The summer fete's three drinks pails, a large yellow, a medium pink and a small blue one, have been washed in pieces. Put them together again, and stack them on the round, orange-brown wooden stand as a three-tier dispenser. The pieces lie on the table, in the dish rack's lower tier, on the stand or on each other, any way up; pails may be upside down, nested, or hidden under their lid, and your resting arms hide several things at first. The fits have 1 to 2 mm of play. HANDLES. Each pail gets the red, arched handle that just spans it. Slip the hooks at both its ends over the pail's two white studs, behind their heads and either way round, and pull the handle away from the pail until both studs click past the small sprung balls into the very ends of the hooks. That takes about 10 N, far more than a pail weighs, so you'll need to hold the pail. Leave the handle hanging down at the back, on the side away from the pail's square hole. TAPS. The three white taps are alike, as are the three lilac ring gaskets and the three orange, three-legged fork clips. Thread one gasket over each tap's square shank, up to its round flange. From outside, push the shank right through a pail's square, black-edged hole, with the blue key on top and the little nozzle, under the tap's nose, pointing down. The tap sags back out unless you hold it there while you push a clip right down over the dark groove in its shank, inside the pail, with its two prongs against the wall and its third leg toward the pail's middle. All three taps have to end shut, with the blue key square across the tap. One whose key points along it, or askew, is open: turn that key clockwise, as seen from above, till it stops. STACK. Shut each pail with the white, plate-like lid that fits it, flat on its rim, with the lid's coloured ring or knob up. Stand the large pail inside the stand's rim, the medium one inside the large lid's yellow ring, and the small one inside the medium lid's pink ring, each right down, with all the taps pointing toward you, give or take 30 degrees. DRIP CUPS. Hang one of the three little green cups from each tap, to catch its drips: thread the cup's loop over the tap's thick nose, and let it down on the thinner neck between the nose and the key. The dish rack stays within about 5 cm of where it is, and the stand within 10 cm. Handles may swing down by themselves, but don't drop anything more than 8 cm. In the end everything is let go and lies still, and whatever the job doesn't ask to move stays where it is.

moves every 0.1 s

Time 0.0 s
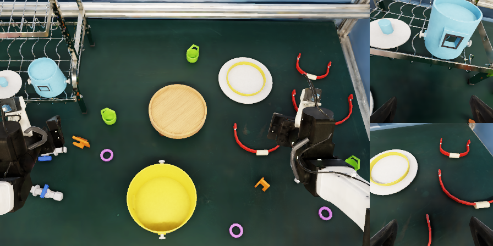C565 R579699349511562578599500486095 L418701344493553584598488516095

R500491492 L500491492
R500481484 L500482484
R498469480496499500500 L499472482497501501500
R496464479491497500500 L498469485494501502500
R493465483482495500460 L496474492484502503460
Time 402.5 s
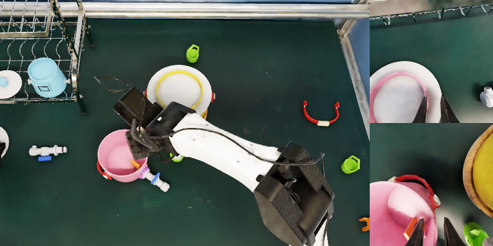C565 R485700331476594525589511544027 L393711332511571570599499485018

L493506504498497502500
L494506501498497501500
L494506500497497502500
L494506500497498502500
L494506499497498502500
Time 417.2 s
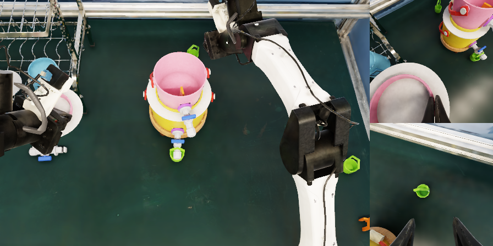C565 R528690399470579553590505542051 L450661329539574554581501441003

R476526514509485502500 L521484521500501500497
R475523512510485502500 L525486522500501500497
R472523513512484503500 L532484527500502501497
R476519510510487503500 L524488522
R480518509507489503500 L524489522501500500497
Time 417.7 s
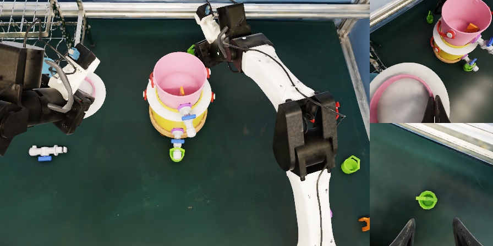C565 R522700402464576555585501553051 L461656336542574552577500437003

R483514508506491503500 L527491522500500500497
R484514509506492503500 L534489527501501500497
R486509507506493503500 L528492522
R487504505505494503500 L527494520501500500497
R488500503504494503500 L530494520501500500497
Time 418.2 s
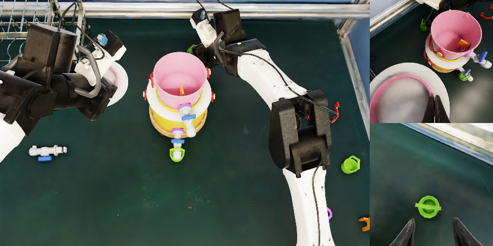C565 R520705404463574556583499556051 L472654342544575550574500433003

R490499502503495503500 L538493524501501499497
R490500501502495503500 L531495519
R490500501502495503500 L531498516501500500497
R492501500502496502500 L533498515501500500497
R494501500502497502500 L540497518502501499497
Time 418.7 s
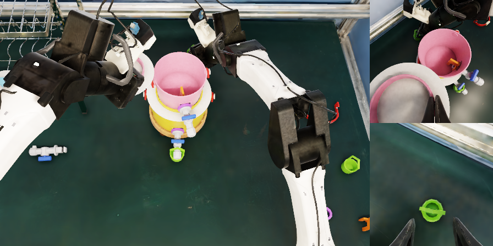C565 R518705405460572556581500559051 L484653347547574548572500430003

R497500500 L532499515
R500502499 L532502513501500500497
R501502499 L534501513502500499497
R502501499 L539500514
R502501499 L535502511501500499497
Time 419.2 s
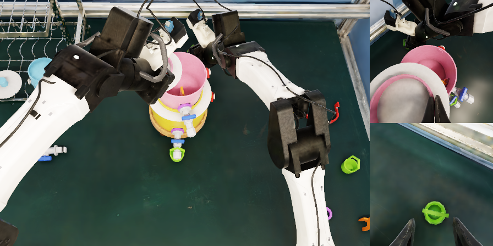C565 R517705405457571556580500560051 L501654349550574545568499426003

L529502511
L523501511502499499497
R501498500 L519502510
R501498501 L517503510
R501498501 L516502509
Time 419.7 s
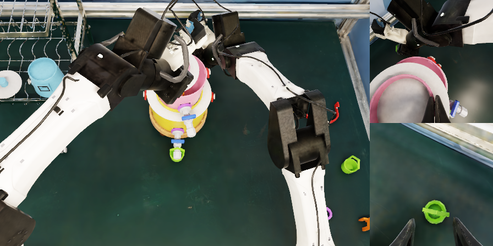C565 R517705404458571556580500560051 L508655350551574544566499425003

R501498501 L515502508502499499497
R501498501 L511503509
R501498501 L509505510
R501498501 L509508510
R501498501 L510509510
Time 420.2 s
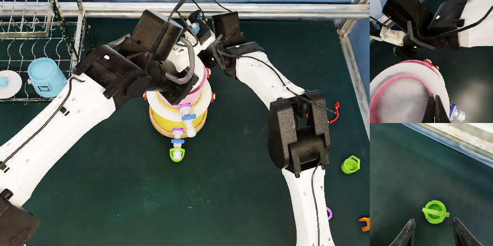C565 R517705404458571556580500560051 L511655350552573544566499425003

R501498501 L509510510
R501498500 L507509509
R501498500 L506508510
R500498500 L505508510
L505508509
